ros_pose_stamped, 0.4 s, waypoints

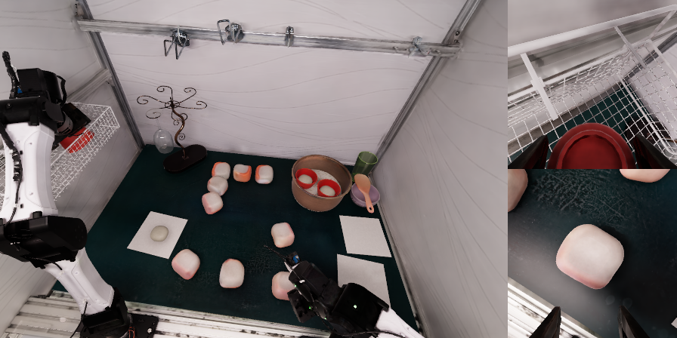R 114 -189 99, 35 23 -91, 54 -84 0, 49. L 394 525 384, 54 55 -64, 82 -51 26, 77. Camera -91 -58 804, 69 4 -72, 10 -99 4
right_pose: {position: {x: 0.1144, y: -0.1891, z: 0.0994}, orientation: {x: -0.938, y: -0.273, z: -0.206, w: 0.060}}
right_gripper: {position: 0.0490}
left_pose: {position: {x: 0.3944, y: 0.5249, z: 0.3835}, orientation: {x: -0.764, y: -0.484, z: -0.416, w: 0.095}}
left_gripper: {position: 0.0768}

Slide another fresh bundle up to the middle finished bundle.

right_pose: {position: {x: 0.1143, y: -0.1891, z: 0.0994}, orientation: {x: -0.938, y: -0.274, z: -0.206, w: 0.061}}
right_gripper: {position: 0.0493}
left_pose: {position: {x: 0.3941, y: 0.5266, z: 0.3888}, orientation: {x: -0.759, y: -0.484, z: -0.425, w: 0.093}}
left_gripper: {position: 0.0898}
